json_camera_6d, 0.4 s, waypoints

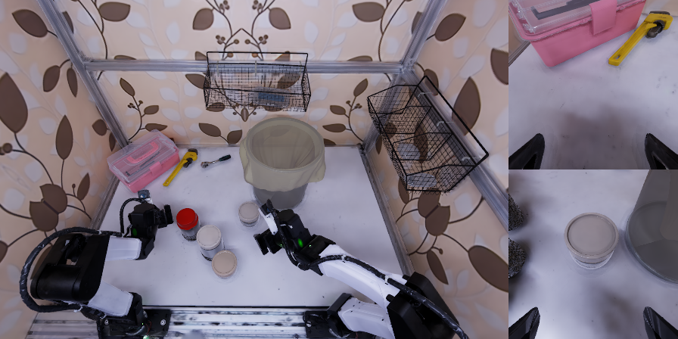R 46 200 856, -44 -4 90, 80 -47 37, 93. L -379 155 966, -23 -29 93, 97 -18 18, 93. Camera 895, 0 -64 -77
{"right": {"position": [0.046, 0.200, 0.856], "rotation": [-0.406, -0.881, -0.241, 0.800, -0.470, 0.371], "gripper": 0.093}, "left": {"position": [-0.379, 0.155, 0.966], "rotation": [-0.115, -0.939, -0.325, 0.967, -0.181, 0.181], "gripper": 0.093}}

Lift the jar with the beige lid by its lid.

{"right": {"position": [-0.075, 0.270, 0.770], "rotation": [-0.817, -0.566, -0.111, 0.415, -0.710, 0.568], "gripper": 0.093}, "left": {"position": [-0.379, 0.155, 0.966], "rotation": [-0.115, -0.938, -0.326, 0.967, -0.181, 0.181], "gripper": 0.093}}
